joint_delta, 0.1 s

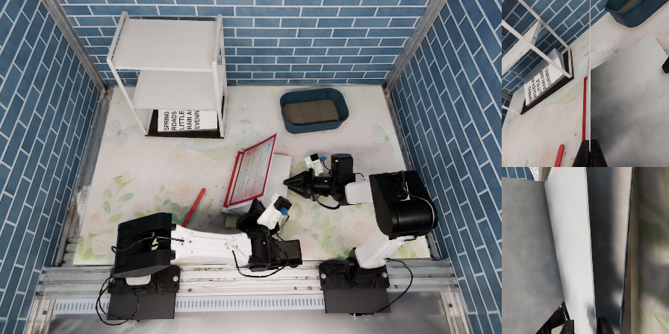R joints 7 99 28 21 -59 47, 284 -131 57, 24 89 -39, -14 -37 -92, 17. L joints -86 105 67 -44 -70 -43, 182 -19 156, 94 2 -34, -20 -79 -58, 2. Camera -123 17 963, 46 -3 -89, -2 -100 2

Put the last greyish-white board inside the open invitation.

R518467529365558440501 L500500500500500500498
